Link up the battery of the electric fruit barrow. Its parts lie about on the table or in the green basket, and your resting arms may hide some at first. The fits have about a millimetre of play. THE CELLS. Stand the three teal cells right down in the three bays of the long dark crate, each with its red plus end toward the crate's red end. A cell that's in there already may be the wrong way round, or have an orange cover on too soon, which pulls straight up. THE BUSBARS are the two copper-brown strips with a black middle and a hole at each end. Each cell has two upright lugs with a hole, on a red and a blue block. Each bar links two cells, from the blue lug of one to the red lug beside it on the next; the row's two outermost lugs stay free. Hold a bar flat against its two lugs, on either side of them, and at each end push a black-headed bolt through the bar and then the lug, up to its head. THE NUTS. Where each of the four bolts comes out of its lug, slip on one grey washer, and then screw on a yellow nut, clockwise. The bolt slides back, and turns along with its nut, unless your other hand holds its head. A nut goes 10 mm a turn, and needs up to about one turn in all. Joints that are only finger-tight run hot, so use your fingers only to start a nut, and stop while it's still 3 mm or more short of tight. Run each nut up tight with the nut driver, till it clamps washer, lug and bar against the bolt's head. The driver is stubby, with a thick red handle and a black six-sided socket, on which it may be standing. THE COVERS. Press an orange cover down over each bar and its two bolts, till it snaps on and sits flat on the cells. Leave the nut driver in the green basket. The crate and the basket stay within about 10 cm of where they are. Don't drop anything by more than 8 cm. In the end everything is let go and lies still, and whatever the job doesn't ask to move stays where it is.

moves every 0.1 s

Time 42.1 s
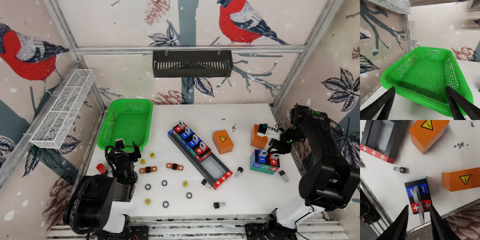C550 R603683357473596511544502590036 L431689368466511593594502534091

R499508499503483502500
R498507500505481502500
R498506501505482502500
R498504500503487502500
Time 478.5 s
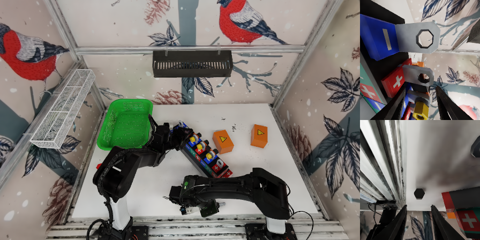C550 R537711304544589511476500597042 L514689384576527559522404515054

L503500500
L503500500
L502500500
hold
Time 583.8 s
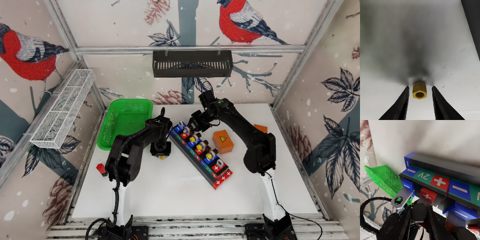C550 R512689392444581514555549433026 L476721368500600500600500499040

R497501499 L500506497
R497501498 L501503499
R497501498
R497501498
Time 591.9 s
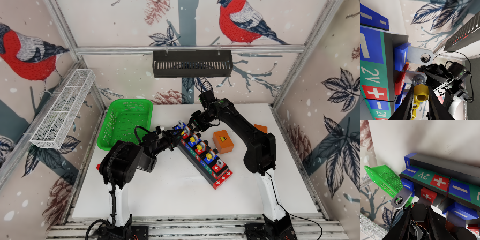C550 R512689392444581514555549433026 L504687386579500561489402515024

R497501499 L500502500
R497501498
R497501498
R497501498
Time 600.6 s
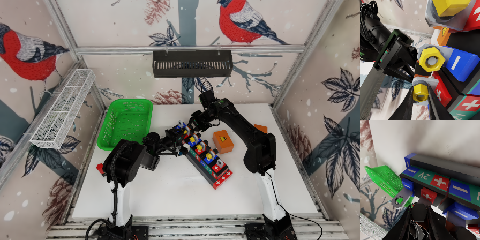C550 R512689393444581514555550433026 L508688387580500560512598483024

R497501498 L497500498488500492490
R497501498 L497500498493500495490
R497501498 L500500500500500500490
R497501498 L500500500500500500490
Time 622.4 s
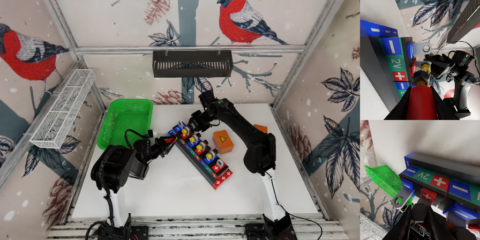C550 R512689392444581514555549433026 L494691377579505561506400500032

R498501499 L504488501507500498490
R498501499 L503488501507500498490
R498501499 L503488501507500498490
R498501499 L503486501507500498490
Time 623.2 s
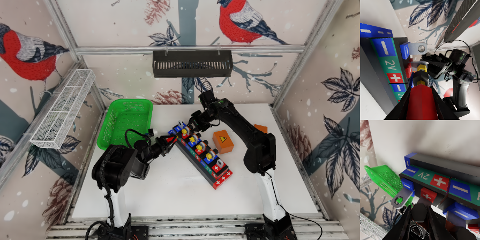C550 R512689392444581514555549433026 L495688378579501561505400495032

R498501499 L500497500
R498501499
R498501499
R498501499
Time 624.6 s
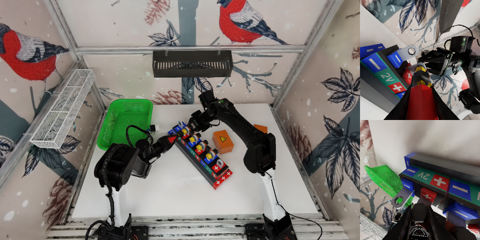C550 R512689392444581514555549433026 L497688379579499561526410465032

R498501499 L503502503522499518490
R498501499 L503501503522499518490
R498501499 L502502502516499513490
R498501499 L501504502510499509490
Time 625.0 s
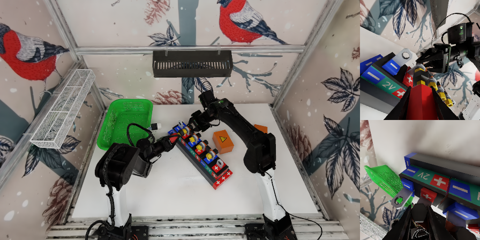C550 R512689392444581514555549433026 L498687380579499561537422449032

R498501499 L500505501504499505490
R498501499 L500504501502499503490
R498501499 L500502500
R498501499 L500502500
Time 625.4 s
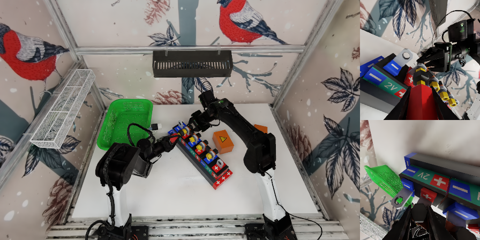C550 R512689392444581514555549433026 L498688380579499561540425448032

R498501499 L500502500
R498501499 L500502500
R498501499 L500502500
R498501499 L500502500
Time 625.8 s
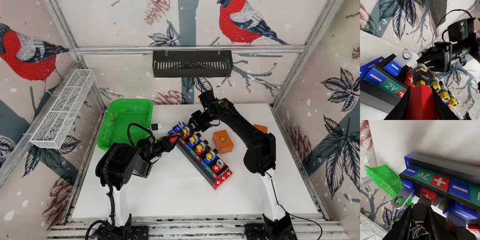C550 R512689392444581514555549433026 L498688380579499561540425447032

R498501499
R498501499
R498501499
R498501499
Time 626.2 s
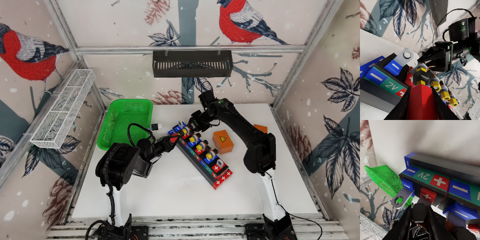C550 R512689392444581514555549433026 L498689380579500561541425448032

R498501499
R498501499
R498501499 L500499499
R498501499
R498501499
R498501499
R498501499
R498501499
R498501499
R498501499
R498501499
R498501499 L501499501501500501490
R498501499 L504499503502500502490
R498501499 L507499505503500502490
R498501499 L509497508504500503490
R498501499 L510497509505500503490
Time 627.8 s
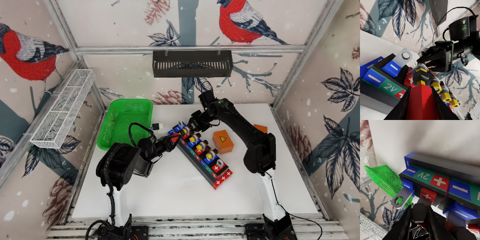C550 R512689392444581514555549433026 L500688381579500561542426447032

R498501499 L510499509505500503490
R498501499 L506502507522499516490
R498501499 L505501507539499530490
R498501499 L503501506554499541490
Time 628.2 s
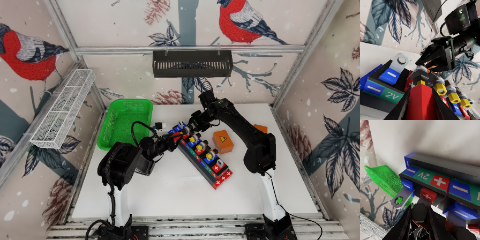C550 R512689392444581514555549433026 L501688382579500562552446434032

R498501499 L503501506561499546490
R498501499 L503501505565499549490
R498501499 L502501505567499550490
R498501499 L502500505568499551490
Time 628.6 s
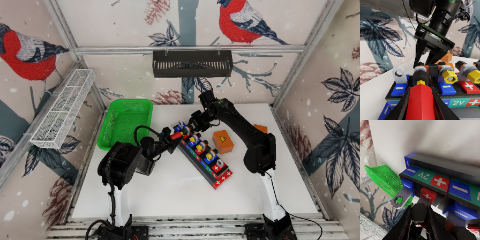C550 R512689392444581514556550434026 L501688383579500562561514422032

R498501499 L502500505569499552490
R498501499 L501500506560499545490
R498502499 L500500506550499538490
R498502499 L500500506541499531490
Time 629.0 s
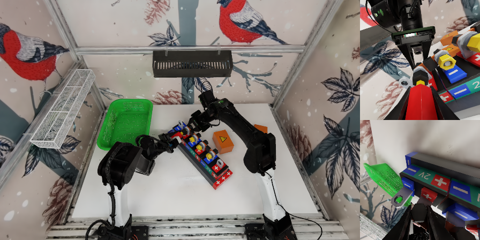C550 R512689392443581513557551436026 L501688383578500562546567442032

R499502499497502501490 L500500500500500500490
R499502499497502501490 L500500500500500500490
R499502499497502500490
R499502499497502500490
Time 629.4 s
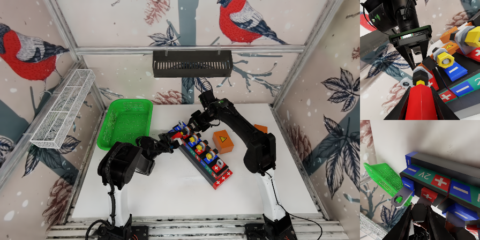C550 R512689392443581513557551436026 L501688383578500562544571445032

R499502499497502500490
R499502499497502500490 L500500500506500505490
R499502499497502500490 L500500501511500509490
R499502499497502500490 L500500501516500512490
R499502499497502500490 L500500501520499516490
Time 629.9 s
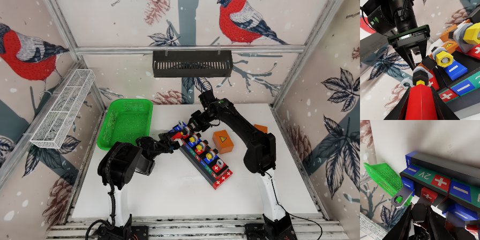C550 R512689392443581513557551436026 L501688383578500562541575448032

R499502499497502500490 L500500501524499518490
R499502499497502500490 L499500500526499520490
R499502499497502500490 L500500500500500500490
R499502499497502500490 L500500500500500500490
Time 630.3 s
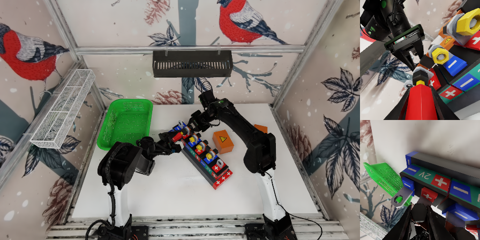C550 R512689392443581513558551436026 L501688383578500562534584457032

R499502499497503500490
R499502499497503500490
R499502499497502500490
R499502499497503500490 L500500500484500488490
R499502499497503500490 L500501500468501475490
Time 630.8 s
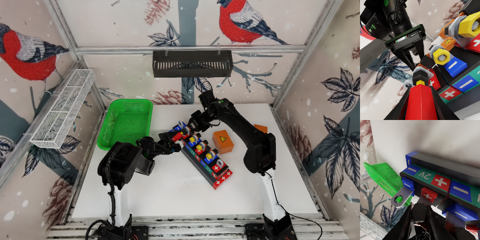C550 R512689392443581513558551436026 L501688383578500562538579452032

R499502499497503500490 L500501499454501465490
R499502499497502500490 L500501499447501459490
R499502499497502500490 L501501499443501456490
R499502499497502500490 L501501499441502454490
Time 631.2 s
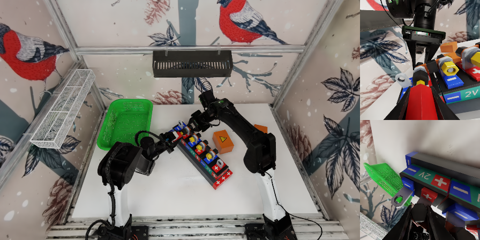C550 R512689392443581513557551436026 L501688383578500562559532426032

R499502499497502500490 L501500498440502454490
R498501499 L501500498440501454490
R498501499 L500500498456501466490
R498501499 L500500498472501478490
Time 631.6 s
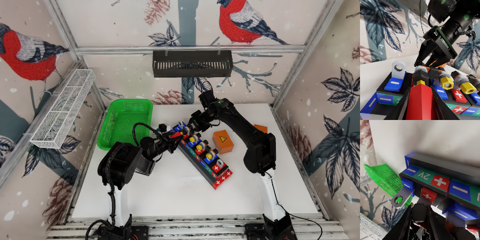C550 R512689392443581513556550434026 L501688382579500562559471425032

R498501499 L500500499485500488490
R498501499 L500500499492500494490
R498501499 L500500499496500497490
R498501499 L501500499497500498490
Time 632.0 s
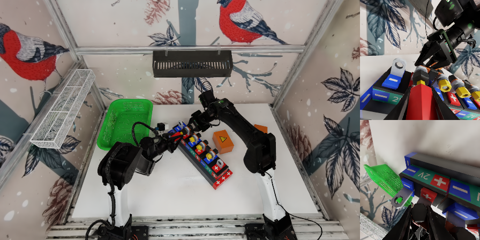C550 R512689392443581513556550434026 L501688382579500562557460428032

R498501499
R498501499
R498501499
R498501499
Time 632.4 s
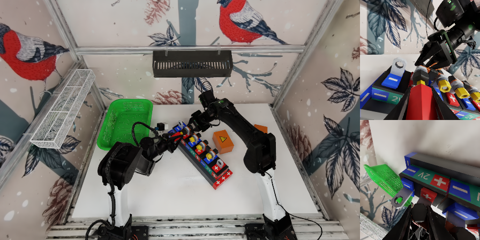C550 R512689392443581513556550434026 L501688382578500562556459429032

R499501500499500500517 L500500499498500499490
R500501501500500500517 L500500499496500497490
R500501500500500500515 L496500497496500497490
R501502499 L492500495497501498490
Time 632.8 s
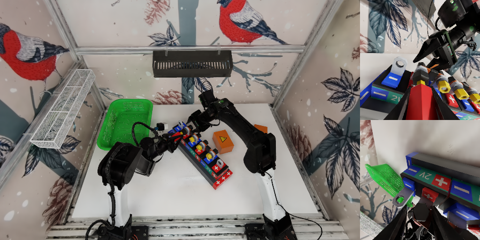C550 R512689393443581514556551434042 L501688382578500563556455430032

R505500500 L488500492
R510497502 L485501490
R512495502 L482500486
R515492502 L479500484
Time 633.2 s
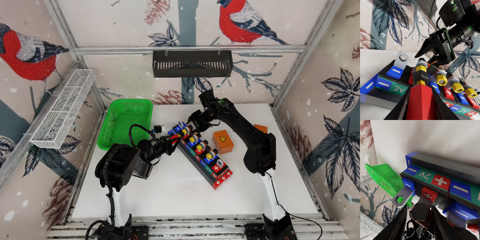C550 R512689392443581513556550434042 L497691379578503563556452433032

R517490504 L485496489487502487490
R519488505 L492489494474502475490
R528488501498501499500 L498485498463502465490
R536489498496501497500 L498485498456502460490
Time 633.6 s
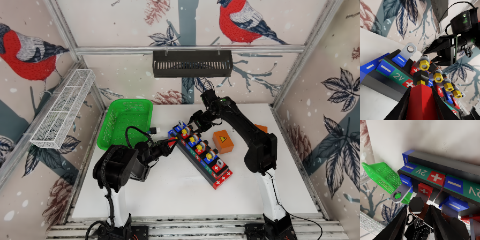C550 R515687390443581509557547433042 L495692377578504563544425450032

R542490487492502495500 L498487499456502460490
R545492479489503493500 L498489499458502462490
R544496480490504491500 L498489499464501467490
R541504488492504490500 L505489489477501478490
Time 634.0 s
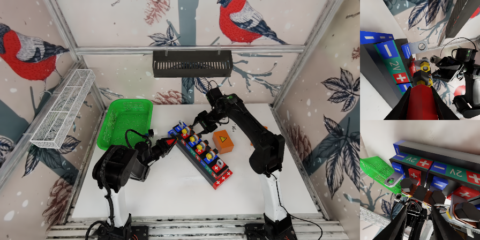C550 R519681381442581499559541430042 L495691376578504562514402489032

R535513497494504490500 L511489480489501487490
R529515511499504491500 L513488477497501493490
R527513518503505492500 L510487485502500496490
R526512521505505492500 L505486491505498497490
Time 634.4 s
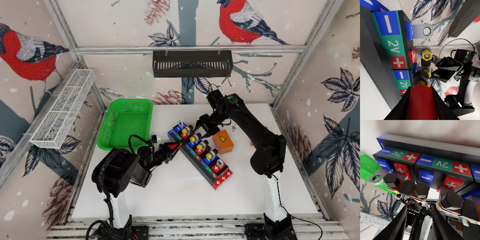C550 R521681376444582492560534428042 L500692369580505560507400499032

R526512523505505493500 L503487493505498498490
R524511521505505493500 L504487492506499498490
R517510517505503494500 L503486493506499498490
R509509510503502495500 L502487495506499498490
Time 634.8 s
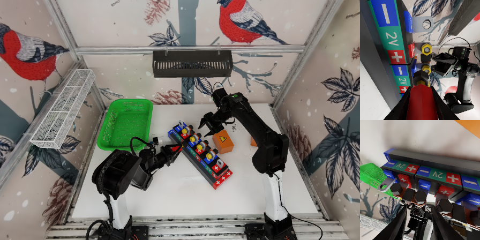C550 R527683381447585497558534426042 L502692366580505560507400499032

R502508505502500496500 L502487495506499498490
R500506502 L502487495506499499490
R499505501 L502487495506499499490
R499504501 L501487496506499499490
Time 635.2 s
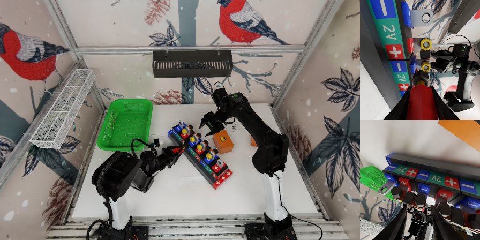C550 R528683382449586499559534427042 L503691363580505560507400499032

R499504500 L499489499505499499490
R498502500 L498490501505499499490
L497490502505499499490
L498489502505499499490
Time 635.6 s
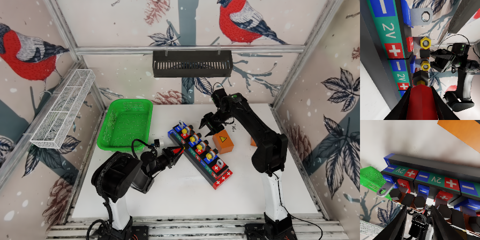C550 R528685382450586498559533427042 L504691363579505561507400499032

L498490502505499499490
R499498500 L498490502505499499490
R499498500 L498493501504500499490
R499498500 L498496501503500500490
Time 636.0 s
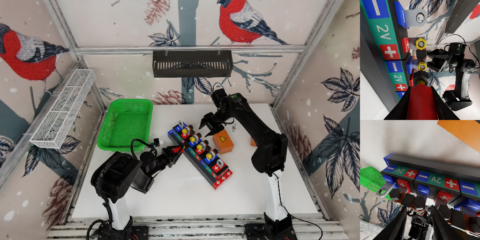C550 R528685382450586498559533427042 L504689363579502561505400496032

R500498500 L499498500
R500498500
hold
R499498500
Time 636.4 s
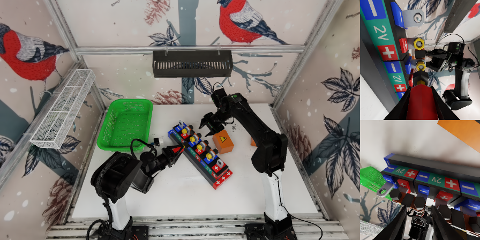C550 R528685382450586498559533427042 L504688363579501561506400494032

hold
hold
hold
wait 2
R498505498498499502500 L502500502500500499490
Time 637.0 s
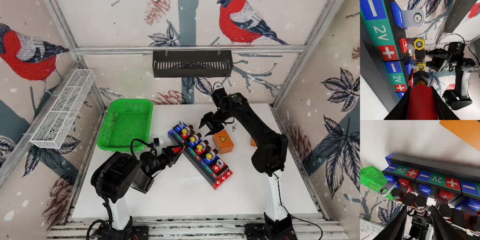C550 R528684382449586499559534427042 L504688363579501561506400494032

R496510497497498503500 L504500503
R493513495497498502500 L506500504500500498490
R491516494498498501500 L506501505
R491515495 L506501507
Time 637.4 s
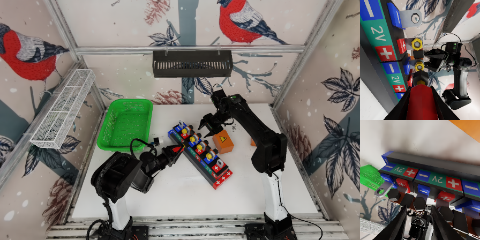C550 R527687381447585496559533426042 L504687363579500561505400493032

R491510496 L506503506
R491506497 L505504506
R491506497 L504505505
R492507496 L504505505
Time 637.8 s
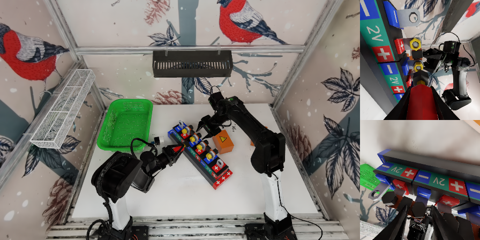C550 R525689380447585495560534427042 L504687363580499561505400492032

R492505496 L504505505
R494502497 L504506505
R496500498 L503505504
R498500498 L501503503
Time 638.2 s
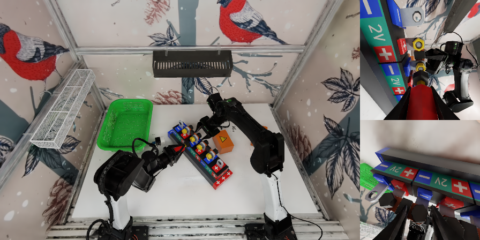C550 R523690380447585496560534428042 L505688364579500561505400494032

R498500497
R499500497
R499500497
R499498497500500501460
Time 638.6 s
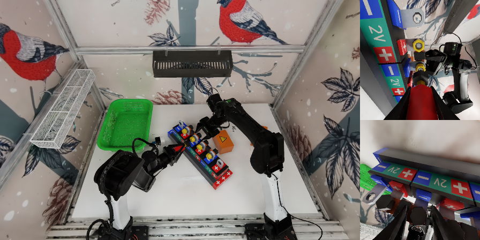C550 R523691380447585495560533427035 L505688365579500561504400494032

R499496498500500501460
R500496497500500500473
R500495498500500500473
R500495498500500500473
R500495498
R500495498
R500497498
R500498498
R500498498
R500498498
R500498498
R500498498
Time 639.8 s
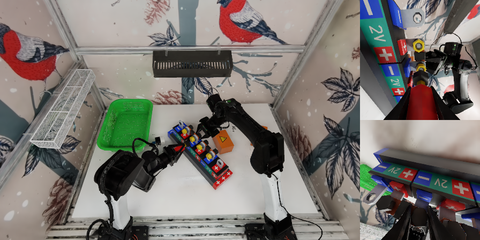C550 R523691380447585496559533427028 L505688365579500561504400494032

R500498498
R500498498
R500498498
R500499498
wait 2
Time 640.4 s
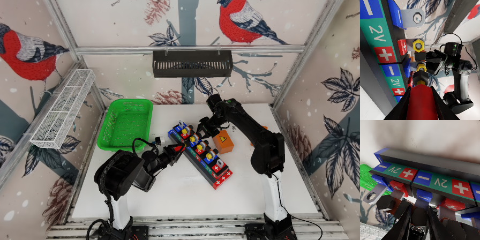C550 R523691380447585496559534427028 L505688365579500561504400494032

hold
hold
L501499501494500495490
L503499503488501491490
L505498504483501487490
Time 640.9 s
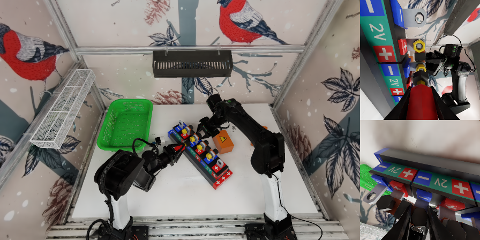C550 R523691380447585496559534427028 L506687365579499561499400499032

L506499504479501485490
L506502504477501484490
L505504504475501484490
L504505505474500485490
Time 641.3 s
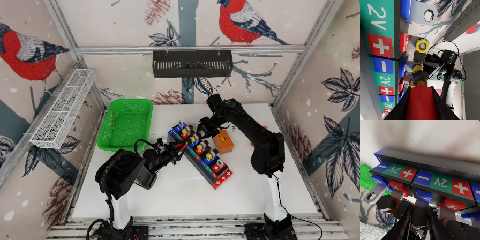C550 R523691380447585496559534427028 L507686367580497560484403516032

L504505505473500485490
L503505504479500489490
L502504503486499493490
L500504502491499496490
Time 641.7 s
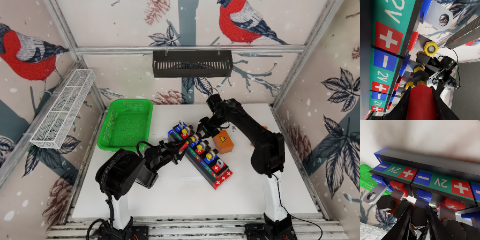C550 R523691380447585496559534427028 L508686367580498560474409531032

L500504501494499498490
L500503501495499499490
L500503501496499500490
L500503501497499500490
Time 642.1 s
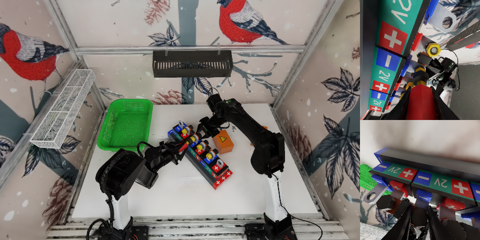C550 R523691380447585496559534427028 L508687368579500561473410534032

hold
hold
L500498500
L500497500
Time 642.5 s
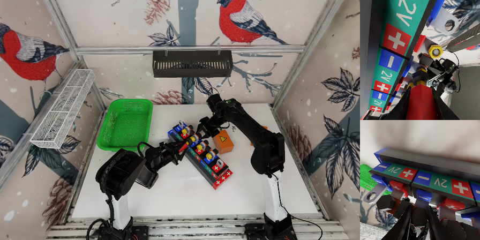C550 R523691380447585496559534427028 L508688368579501561473411536032

L500497500
L500497499
L500497499
L500497499
L500497499
L500497499
L500497500
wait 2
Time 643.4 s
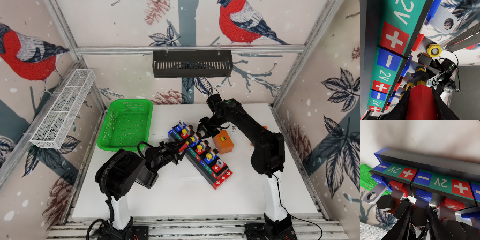C550 R523691380447585496559534427028 L509687368579500561473411536032

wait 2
L502500501501500501490
L505500504502500502490
L507500506503500503490
L509501508504500503490
L510502507505500504490
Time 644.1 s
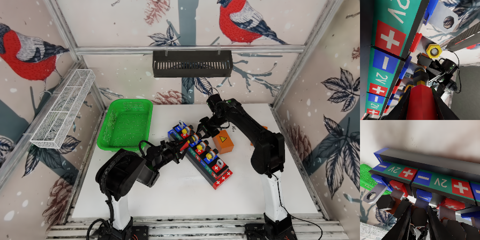C550 R523691380447585496559533427028 L510687369579501561474410535032

L510502507505500504490
L508502506523500517490
L506502505540500530490
L505503504555500540490
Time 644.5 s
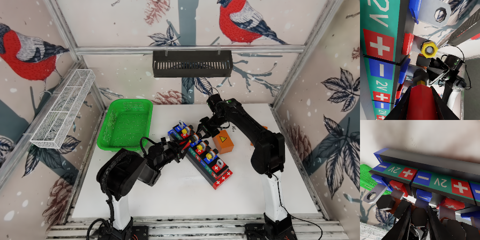C550 R523691380447585496559533427028 L511687370579502561489402516032

L504503504562500546490
L504503505566500549490
L503502504568500550490
L503502504569500551490
